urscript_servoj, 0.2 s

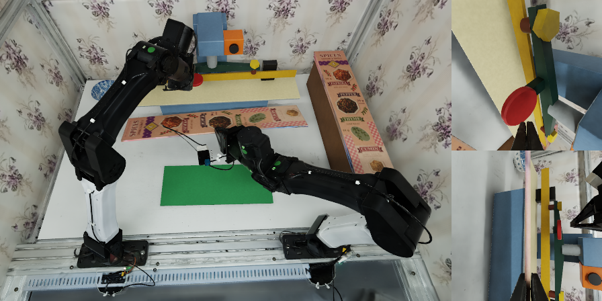R joints 47 76 38 20 12 -75, 299 -22 213, 79 55 -29, 34 1 94, 4. L joints -30 119 127 -59 -10 -104, 473 65 272, 63 -16 -76, 75 -16 64, 0. Camera -145 -25 840, 52 -2 -86, -4 -100 0
servoj([0.8198, 1.3329, 0.6655, 0.3480, 0.2155, -1.3108]) # right
rq_move(245) # right
servoj([-0.5256, 2.0791, 2.2177, -1.0347, -0.1730, -1.8118]) # left
rq_move(255) # left

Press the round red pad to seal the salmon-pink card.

servoj([0.8370, 1.3979, 0.5176, 0.8674, 0.2946, -1.4506]) # right
rq_move(255) # right
servoj([-0.5314, 2.1069, 2.2219, -0.9844, -0.1751, -1.7961]) # left
